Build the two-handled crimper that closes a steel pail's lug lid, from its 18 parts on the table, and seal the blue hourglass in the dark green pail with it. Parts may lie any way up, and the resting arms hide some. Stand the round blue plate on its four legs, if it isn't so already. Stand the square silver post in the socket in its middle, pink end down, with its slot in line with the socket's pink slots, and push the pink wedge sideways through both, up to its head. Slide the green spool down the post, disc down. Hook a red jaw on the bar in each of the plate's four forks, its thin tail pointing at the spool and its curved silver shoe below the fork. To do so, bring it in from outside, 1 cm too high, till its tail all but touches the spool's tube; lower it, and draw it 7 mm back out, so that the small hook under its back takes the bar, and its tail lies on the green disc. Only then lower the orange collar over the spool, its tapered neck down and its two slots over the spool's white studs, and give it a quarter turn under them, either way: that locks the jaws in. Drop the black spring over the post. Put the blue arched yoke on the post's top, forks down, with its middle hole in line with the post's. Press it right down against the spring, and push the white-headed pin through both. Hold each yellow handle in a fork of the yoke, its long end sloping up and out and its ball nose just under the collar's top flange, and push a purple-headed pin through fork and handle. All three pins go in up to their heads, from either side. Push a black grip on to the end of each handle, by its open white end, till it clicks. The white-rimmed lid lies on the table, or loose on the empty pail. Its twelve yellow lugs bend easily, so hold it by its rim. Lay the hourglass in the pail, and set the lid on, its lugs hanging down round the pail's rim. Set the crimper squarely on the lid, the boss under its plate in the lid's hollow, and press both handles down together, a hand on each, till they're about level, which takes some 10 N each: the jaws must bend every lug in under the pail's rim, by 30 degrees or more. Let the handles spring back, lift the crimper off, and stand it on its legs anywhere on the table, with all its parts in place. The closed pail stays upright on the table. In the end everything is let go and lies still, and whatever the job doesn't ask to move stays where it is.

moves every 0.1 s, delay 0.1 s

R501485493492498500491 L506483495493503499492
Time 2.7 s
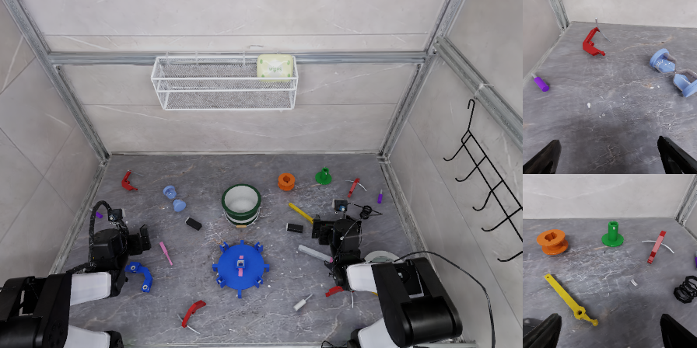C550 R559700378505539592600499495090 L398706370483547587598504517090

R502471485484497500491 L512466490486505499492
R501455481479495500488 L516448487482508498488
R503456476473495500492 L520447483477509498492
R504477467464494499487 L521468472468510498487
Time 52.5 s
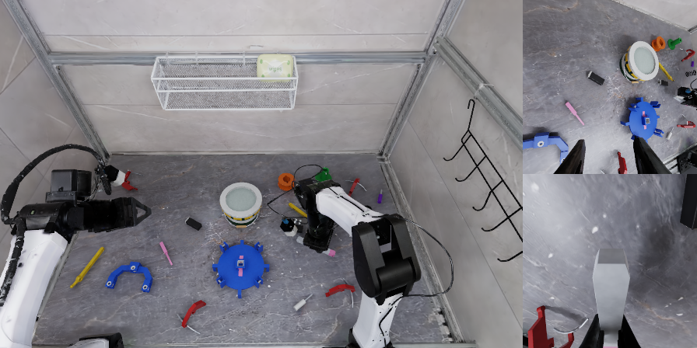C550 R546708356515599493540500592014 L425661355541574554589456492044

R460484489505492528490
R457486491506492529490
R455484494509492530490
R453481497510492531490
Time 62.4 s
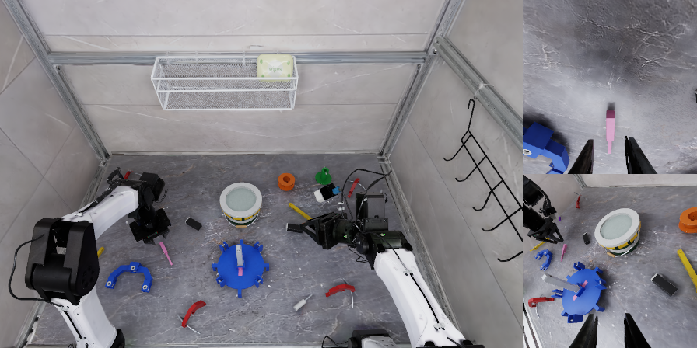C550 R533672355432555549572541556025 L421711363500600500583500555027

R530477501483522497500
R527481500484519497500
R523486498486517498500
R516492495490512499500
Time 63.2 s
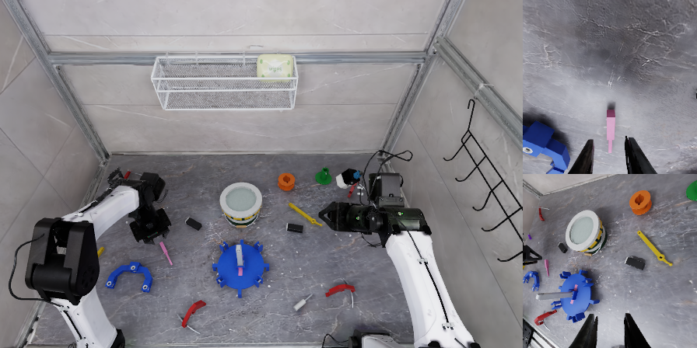C550 R545665357450570552586545522025 L421711363499600500583500555027

R511486499497507499500
R511487499496507499500
R511486499497507500500
R509488498498506500500
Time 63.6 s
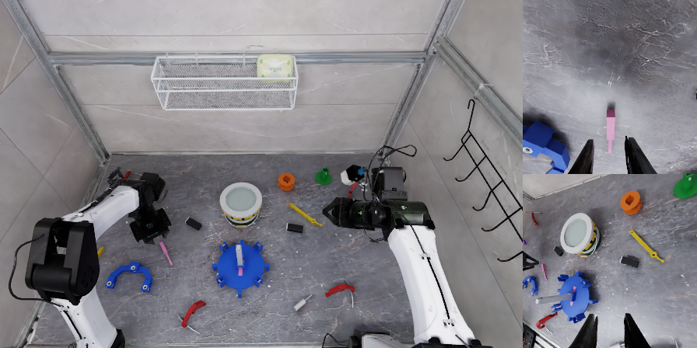C550 R547663358454573551588545515025 L421711363499600500583500555027

R506489497500504500500
R504490497
R503489498
R503489499
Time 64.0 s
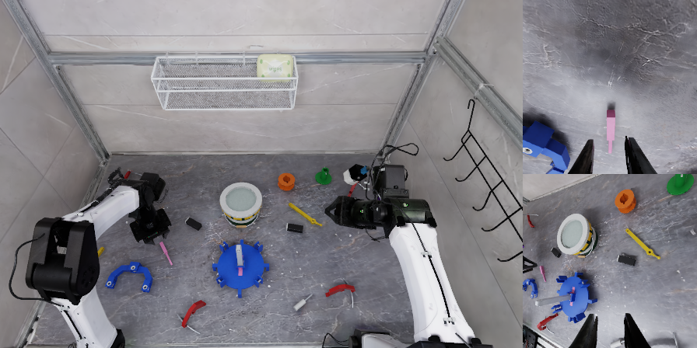C550 R548663358456574551589545511025 L421711363499600500583500555027

R503489499
R502490499
R501493498
R500495498
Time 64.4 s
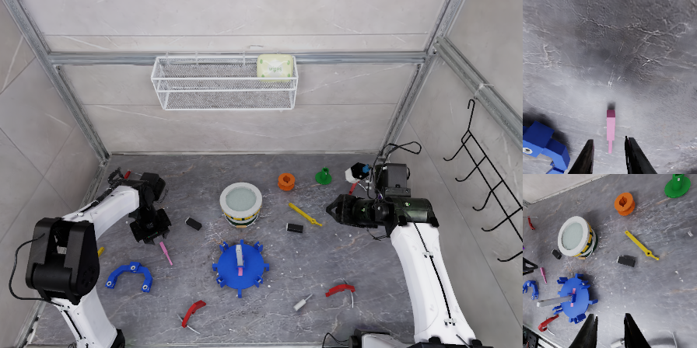C550 R549661358457574552589545511025 L421711363499600500583500555027

R500496498
R500497499
R500499500
hold
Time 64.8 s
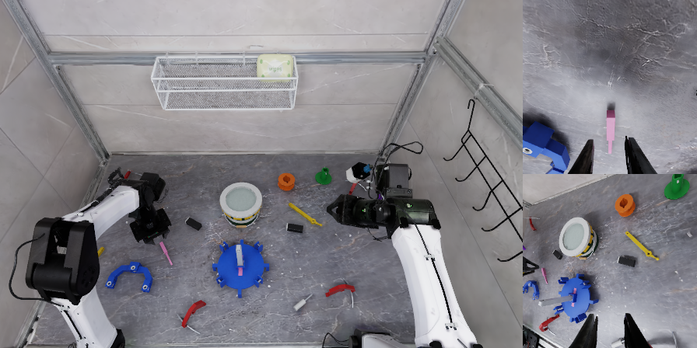C550 R549660357457573553589545511025 L421711363499600500583500555027

hold
L501508499
L502515498
L502520496
L501522494
L501517495
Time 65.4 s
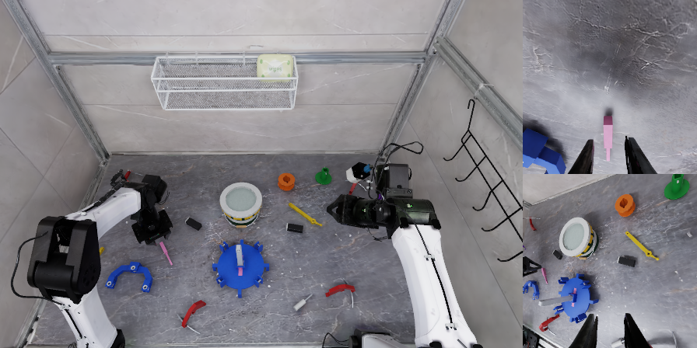C550 R549660357457573553589545511025 L421714363500600501584500555027

L500514496
L500512497
L500513496
L500514496
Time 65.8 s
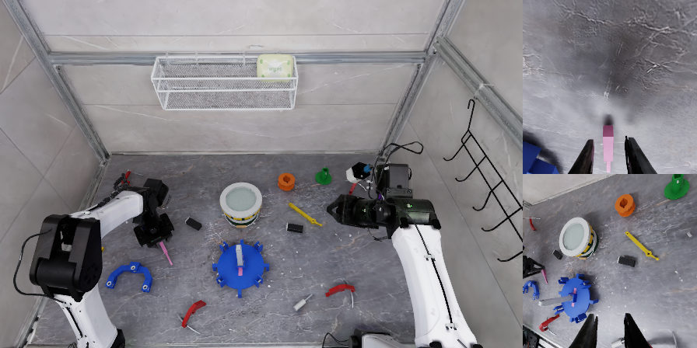C550 R549660357457573553589545511025 L422717363500600501584500555027

L500514495
L500511495
L499508494
L499505494
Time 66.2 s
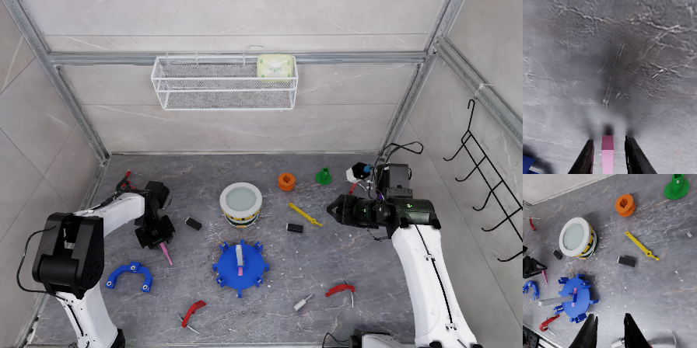C550 R549660357457573553589545511025 L422720363500600501584500555027

L499505494
L499504494
L499504493
L499503494
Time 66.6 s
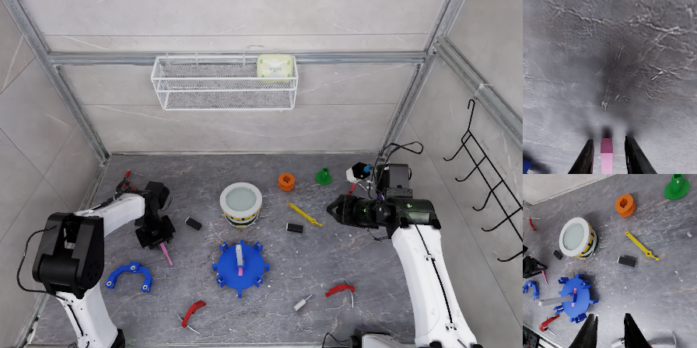C550 R549660357457573553589545511025 L422721363500600502584499555027

L499503495
L500502495
L499502495
L500502495
L499503495
L499502495
L499502495
L500502495
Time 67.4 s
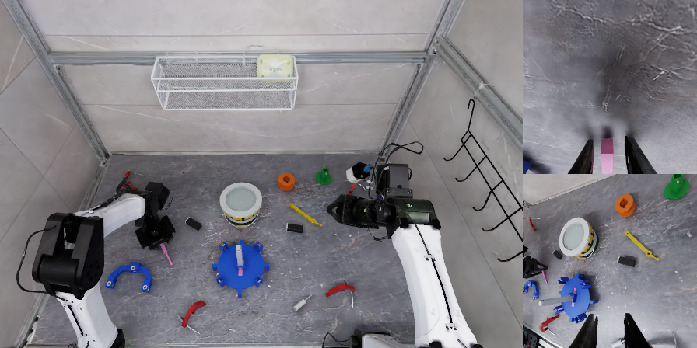C550 R549660357457573553589545511025 L422721363500600502583499555027

L500502495
L500502495
L499502495499500500495
L499503495499500500495
L500502496499500500495
L501502496498500499495
L501502497498500499495
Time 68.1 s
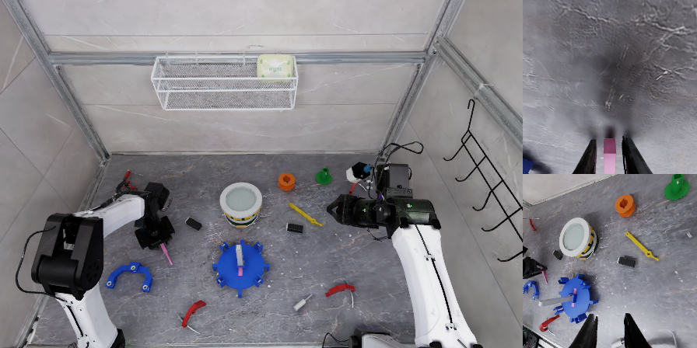C550 R549660358457573553589545511025 L421721363499600502583500555021

L501502497498500499495
L501502497499501499495
L501502498499500500495
L500502498499500500495
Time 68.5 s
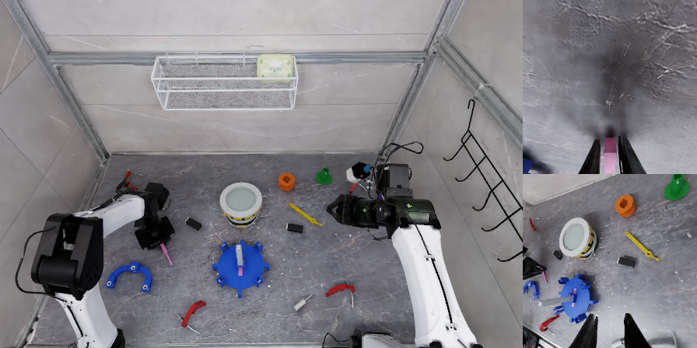C550 R549660358457573553589545511025 L421721362499600502583500555015

L500502498499500500495
L500502498499501500495
L500502498499501500495
L500502498499501500495
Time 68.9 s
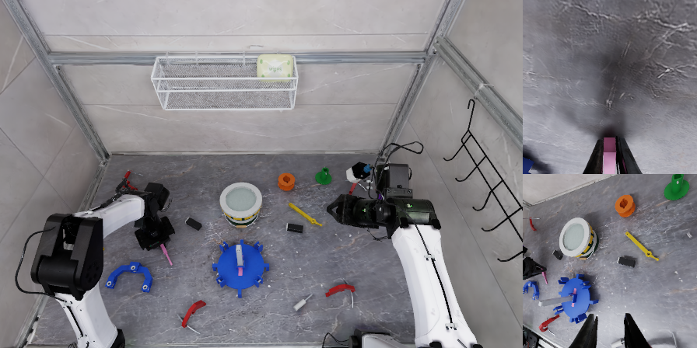C550 R549660358457573553589545511025 L421721362499600502583500555010

L500502498499500500495
L500502499499500500507
L500502498
L500502499
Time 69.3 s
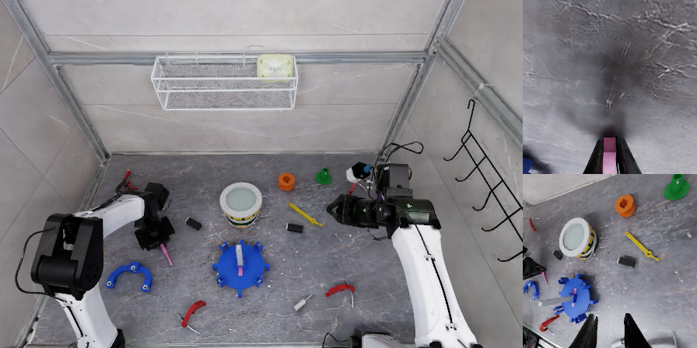C550 R549660358457573553589545511025 L421721362499600502583500555010

L500502498
L500502499
L500502499
L500502499
L500502498
L500502499
L500502499
L500502499
L500502499
L500502499
L499485499499500500490
L499469499
L503447501499501500491
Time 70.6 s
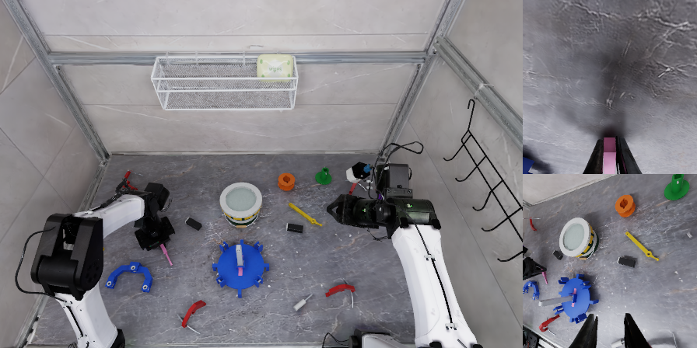C550 R549660358457573553589545511025 L421721361499600500583501555010

L508426510503502500491
L520433518505506500491
L531450518505510500491
L537467515503511500491
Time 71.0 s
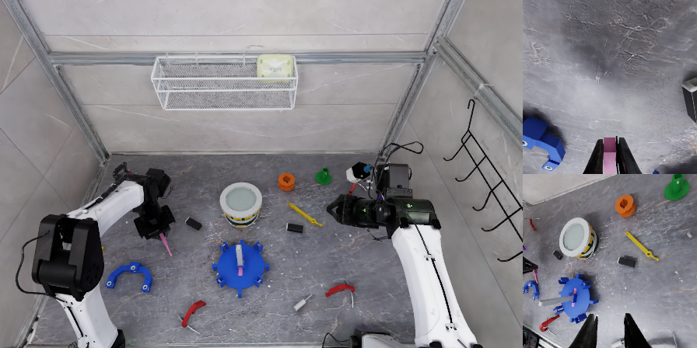C550 R549660358457573553589545511025 L425707365500600499585501552010

L527480511501508500491
L527487512501508500491
L531487513502509500491
L538484518504510500491
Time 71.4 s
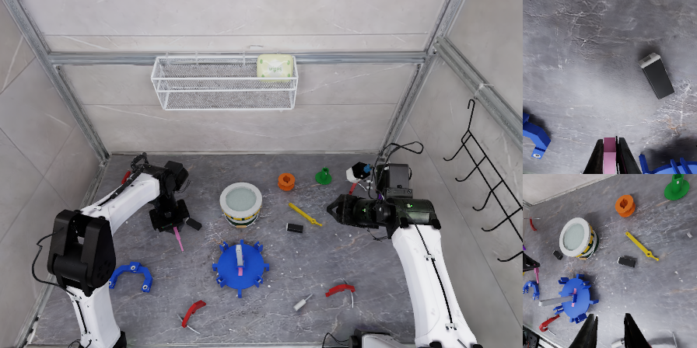C550 R549660358457573553589545511025 L436704367500600497591501543010

L533484516505509500491
L533485513504509500491
L533486511504509500491
L539486513504510500491
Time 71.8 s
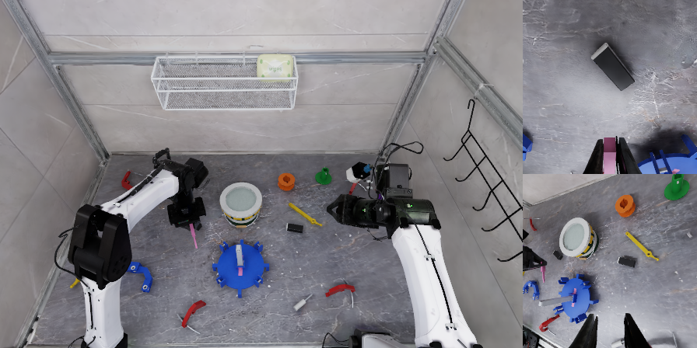C550 R549660358457573553589545511025 L448704370500600497595501532010

L532487510504508499491
L533488507504509499491
L534488505504509499491
L541488506504510499491
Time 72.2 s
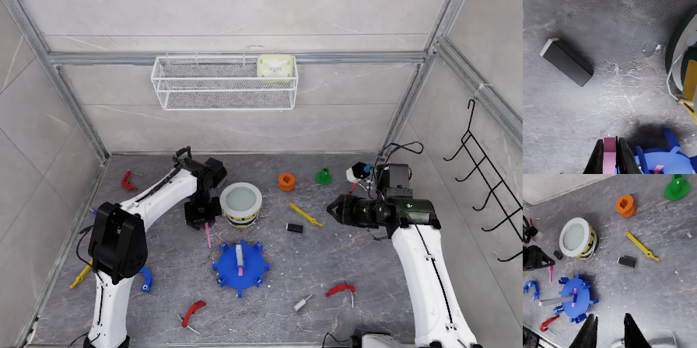C550 R549660358457573553589545511025 L459704372499600497597501523010

L534488505504509499491
L534489500504509499491
L533490498504509499491
L536490500504509499491
